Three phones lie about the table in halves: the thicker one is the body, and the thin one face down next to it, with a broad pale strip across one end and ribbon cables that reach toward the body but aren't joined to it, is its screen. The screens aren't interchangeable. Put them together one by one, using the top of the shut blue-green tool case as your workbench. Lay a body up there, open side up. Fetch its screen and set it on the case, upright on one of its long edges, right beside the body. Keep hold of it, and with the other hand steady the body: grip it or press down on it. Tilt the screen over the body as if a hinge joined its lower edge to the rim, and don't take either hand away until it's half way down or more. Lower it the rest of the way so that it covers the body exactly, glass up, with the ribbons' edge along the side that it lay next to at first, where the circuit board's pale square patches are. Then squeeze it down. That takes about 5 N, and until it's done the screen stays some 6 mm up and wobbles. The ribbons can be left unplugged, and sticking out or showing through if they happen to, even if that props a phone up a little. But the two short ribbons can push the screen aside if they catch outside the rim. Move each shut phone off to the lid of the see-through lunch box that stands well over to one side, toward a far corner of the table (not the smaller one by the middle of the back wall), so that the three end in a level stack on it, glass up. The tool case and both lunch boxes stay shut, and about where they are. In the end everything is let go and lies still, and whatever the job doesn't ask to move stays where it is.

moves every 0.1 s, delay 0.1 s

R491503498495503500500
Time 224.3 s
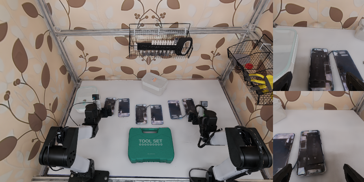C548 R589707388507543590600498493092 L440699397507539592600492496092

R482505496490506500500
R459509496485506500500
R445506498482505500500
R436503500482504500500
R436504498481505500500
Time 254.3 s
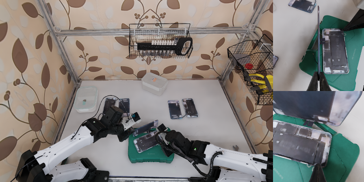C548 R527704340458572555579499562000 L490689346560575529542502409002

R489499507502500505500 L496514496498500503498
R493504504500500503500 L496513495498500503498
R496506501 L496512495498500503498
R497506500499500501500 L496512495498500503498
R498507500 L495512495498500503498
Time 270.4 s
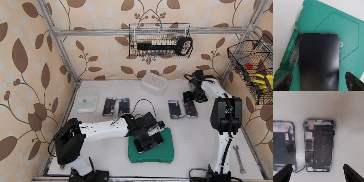C548 R583707406499599517600500505091 L510704341534593517541501409090

L495517497497499502500
L495517497497499503500
L494518497498499503500
L494518496498499503500
L494516497498499503500
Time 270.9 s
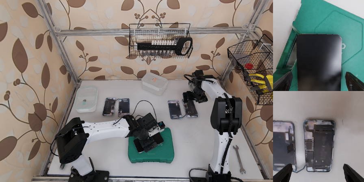C548 R583707406499599517600500505091 L511707341534593516541501409090

L495513498499499503500
L496511498499499503500
L495511498499499503500
L494511498498499503500
L495510498499499503500
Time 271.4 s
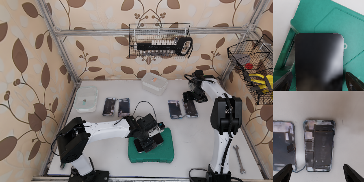C548 R583707406499599517600500505091 L511709341534593516541501409090

L494510497499499503500
L495509497
L495507498
L495507497
L495507497499500502464
L496507497499500502464
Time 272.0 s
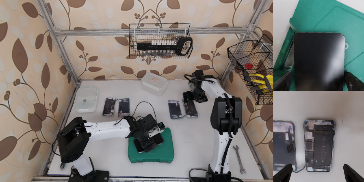C548 R583707406499599517600500505091 L511709341534593516541500409084

L494507496498500502478
L494507496498500503478
L494507496498500503478
L495499497499500501490
L496491498500500500490
L497479499501501499490
L497467500501501498490
L494451507502499496490
L493436515504497493490
L482441528505492491490
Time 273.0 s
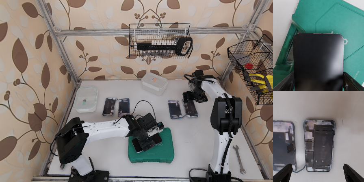C548 R583707406499599517600500505091 L508706342531594515543500410078

L469454535505488493490
L455472544504484495490
L449483551503481497490
L447487556503480497490
L448487558504480497490
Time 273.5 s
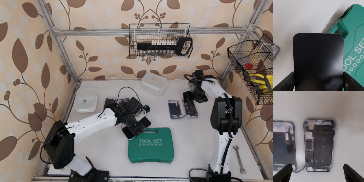C548 R583707406499599517600500505091 L492696359529592526564501423078

L448485558505480497490
L447485558505480497490
L447484560505479497490
L446481562506478497490
L445480561506478497490
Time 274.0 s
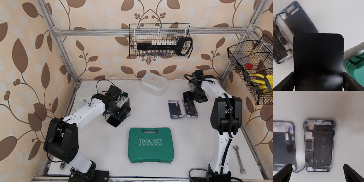C548 R583707406499599517600500505091 L466698380517593532587502450078

L443481559506477498490
L444482557506478499490
L445482555505478499490
L449482551505479500490
L452482547505480500490
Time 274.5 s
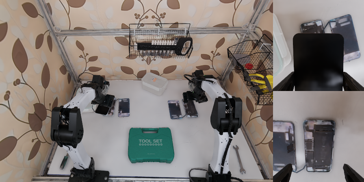C548 R583707406499599517600500505091 L442698400506593536598501480078

L458482541505483500490
L462481537505485500490
L468482531504487500490
L473483526504489500490
L480484519504492500490
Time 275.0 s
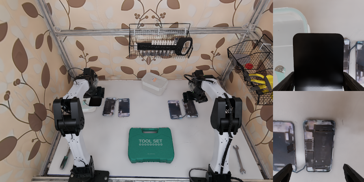C548 R583707406499599517600500505091 L427698414499593537600501501078

L485485515503494500490
L491488510502497500490
L495491506
L497490504
L497488504503499500490
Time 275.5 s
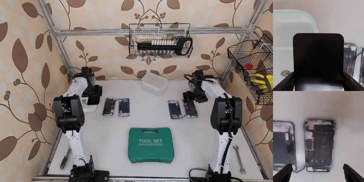C548 R583707406499599517600500505091 L423700417497594535600500506078

L497487505503499500490
L497487505503499500490
L497486506504499500490
L497486507504500500490
L497486507504500500490
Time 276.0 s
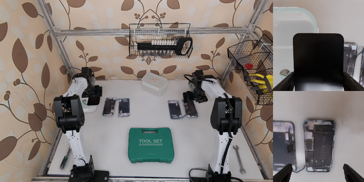C548 R583707406499599517600500505091 L423700416497594535600500507078

L498487506504500501490
L499492503
L500495501
L501496501
L501496501
L501496501
L501496501
L501496501
L501496501
L500496501
L500496501
L500497500
L500497501
L500497500
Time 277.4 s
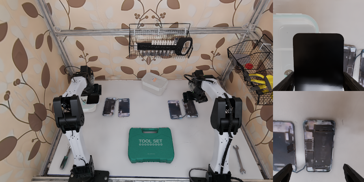C548 R583707406499599517600500505091 L422697418497593537600500508078

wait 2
L500502499
L500502499
L500503499
L494505500498501499490
L489506502497502498490
L476510506496502498490
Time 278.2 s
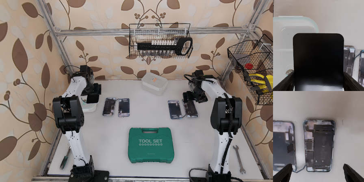C548 R583707406499599517600500505091 L422696418497592538600501507078

L463514511495500498490
L458523516495499499490
L460531515494499499490
L475534507494500498490
L486533502494500498490
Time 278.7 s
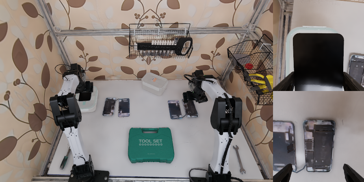C548 R583707406499599517600500505091 L406698423493592539599502511078

L496529500495500497490
L500530500496501497490
L500529500496501497490
L501528498495501497490
L501524499495501497490
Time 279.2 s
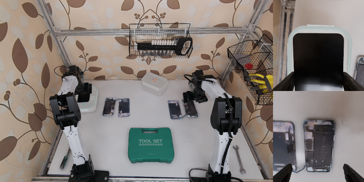C548 R583707406499599517600500505091 L404701424493592538599503512078

L501522499496501497490
L501522499496501497490
L501522499496501497490
L501521498495500497490
L500514497496500498490
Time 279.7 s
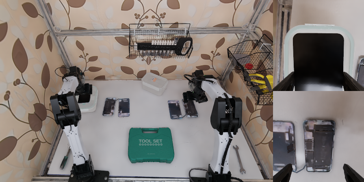C548 R583707406499599517600500505091 L404704424494593536599502511078

L500505498
L500501498
L501501498
L501501498
L501501498
L501500498
L500501498
L501501498
L501501498
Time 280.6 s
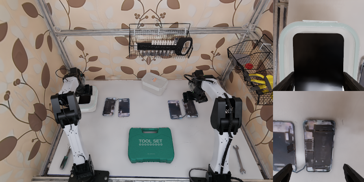C548 R583707406499599517600500505091 L404707424496594535599501511078

L501501498
L501501498
L500501498
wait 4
R501506508501501500500 L500501499500500500514
R501512516502501500500 L500501499500500500514
R501522519501501500500 L500490503504500501512
R501532521499501500500 L499477510509500502500
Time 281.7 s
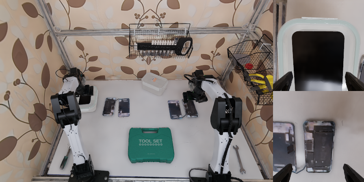C548 R583707407499598518600500505091 L404707423496594534599500511090

R501535516 L498466514518501503500
R501532512 L498455516526501503500
R501525509 L500442509535501504500
R501523507 L501432507542500504500
R501526504 L505439500538499505500
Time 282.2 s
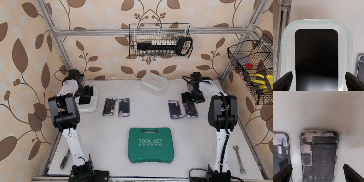C548 R583715411499598518600500505091 L405703420495589545599501511090

R501530500496501500500 L509447498531497505500
R501528497495501500500 L517461498521497503500
R501524497495501500500 L525473495512498501500
R501519498496501500500 L522485500507499500500
R501517499497501500500 L513495503505500499500
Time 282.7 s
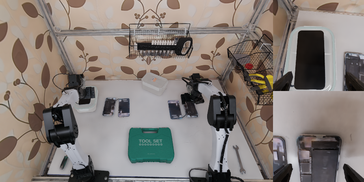C548 R583719412499598518600500505091 L412693415492578562599501510090

R501517499497501500500 L503496504505499499500
R501517498497501500500 L499495505505498500500
R501515497497501500500 L499492506506498500500
R501510497 L499491506506498500500
R501503499 L498491506506499500500
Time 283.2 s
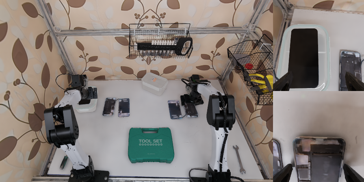C548 R583722412499599517600500505091 L415694414494579562600501510090

L498491506506499500500
L499491506506499500500
L499492505505499500500
L499492504504499500500
L499492502
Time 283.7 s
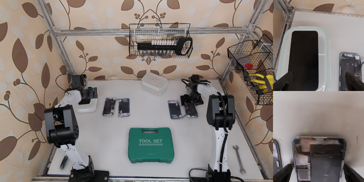C548 R583723412499599516600500505091 L415694415493576564599500511090

L500494500
L500495499
hold
hold
L500502499
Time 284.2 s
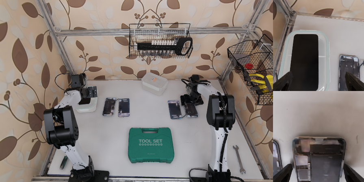C548 R583723412499599517600500504091 L415691416493575566599500511090

L500502499
L500502499
L500502499
L500502499
L500502499
L500502499
L500502499
L500502499
L500502499
L500502499
R501501500499499500464 L500502499
R501501500499499500464 L500502499
R501501500499499500479
R500501500499499500479
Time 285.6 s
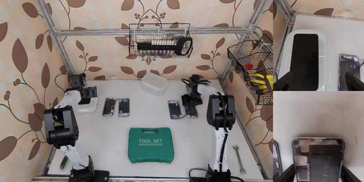C548 R583723412499599517600500504078 L415692416493575566599500511090

R500501500499499500479
R500491501501499500490
R499481502503499500490
R497466502504500500490
R496451501505500500490
R494429502507500500490
